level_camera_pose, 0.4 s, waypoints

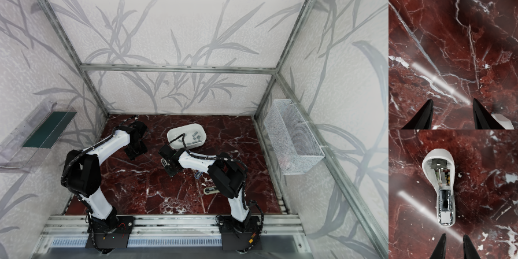R -97 856 397, -19 96 22, 76 0 65, 19. L -297 805 455, -11 99 10, 77 3 63, 50. Camera 901, 2 78 63, 100 -3 0
R476714349481596522576500565019 L426701364489599510577503563050

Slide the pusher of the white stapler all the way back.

R472711354482596522576500565019 L426701364489599510577503564050
